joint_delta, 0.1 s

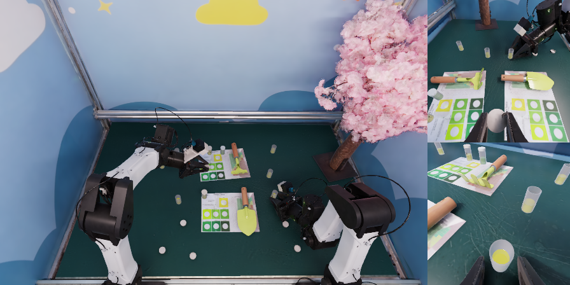R joints 9 110 13 70 -20 -12, 332 -195 17, 78 46 -42, 51 -86 2, 37. L joints -11 105 77 -33 58 57, 373 85 168, 8 -88 -47, -100 -9 1, 22. Camera -129 64 895, 65 -1 -76, 0 -100 1

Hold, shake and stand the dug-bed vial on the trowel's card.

R503514507511501509501 L500500500500500500486
